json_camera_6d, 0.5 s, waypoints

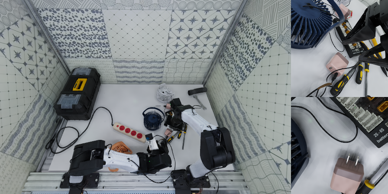R 160 197 874, -17 53 83, 92 39 -6, 53. L 91 262 786, 34 -41 85, 81 -32 -48, 50. Camera 884, 0 -62 -78
{"right": {"position": [0.160, 0.197, 0.874], "rotation": [0.361, -0.754, 0.549, 0.917, 0.394, -0.061], "gripper": 0.053}, "left": {"position": [0.091, 0.262, 0.786], "rotation": [-0.468, -0.856, -0.219, 0.814, -0.321, -0.484], "gripper": 0.050}}

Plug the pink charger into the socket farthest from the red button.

{"right": {"position": [0.168, 0.210, 0.888], "rotation": [0.573, -0.726, 0.380, 0.819, 0.504, -0.273], "gripper": 0.053}, "left": {"position": [0.091, 0.262, 0.786], "rotation": [-0.466, -0.857, -0.220, 0.815, -0.320, -0.482], "gripper": 0.051}}
